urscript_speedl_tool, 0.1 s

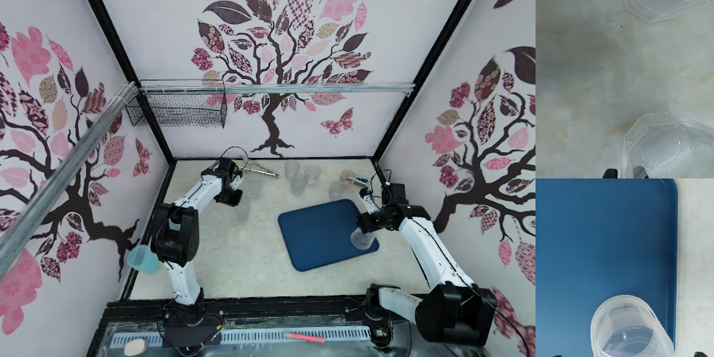R 383 734 412, -3 90 43, 95 -10 28, 67. L -138 778 525, 15 96 25, 94 -6 -34, 8. Camera 878, 1 76 65, 100 -1 0

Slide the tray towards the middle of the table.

speedl(in_tool([0.023, -0.050, 0.018, 0.25, -0.22, -1.01]), a=5) # right
rq_move(152) # right
speedl(in_tool([0.040, 0.014, -0.080, 0.06, 0.15, 0.00]), a=5) # left
rq_move(255) # left
